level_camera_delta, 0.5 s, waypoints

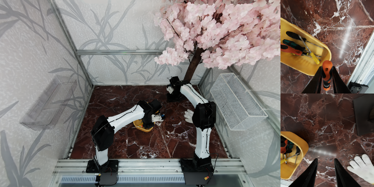R 246 779 561, -13 98 15, 97 10 20, 40. L 57 764 350, 14 99 6, 19 3 -98, 25. Camera 900, 0 77 64, 100 0 0

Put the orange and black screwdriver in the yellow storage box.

R500500500500500500501 L518521612505436498475
